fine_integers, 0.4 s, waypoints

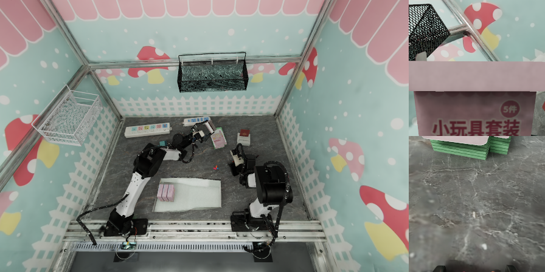R 326 -254 13, 74 33 -59, 41 -91 0, 42. L 468 -120 181, 35 -86 36, -60 -51 -62, 65. Camera -152 -93 922, 60 0 -80, -3 -100 -2
32626,-25378,1296,-25809,-5522,-13099,4184,46787,-11988,18122,9187,-12926,22608,6476

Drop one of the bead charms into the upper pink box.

32356,-25483,994,-25903,-5503,-12857,3179,46791,-11988,18144,9182,-12924,22613,6066
